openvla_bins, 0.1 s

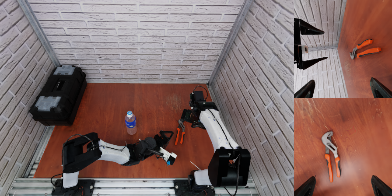R 258 134 853, 11 37 92, 92 31 -24, 91. L 117 220 818, 78 -24 58, -23 75 62, 91. Camera 893, 2 -63 -78

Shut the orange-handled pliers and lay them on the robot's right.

128 128 128 128 127 128 255 128 128 128 128 128 128 255
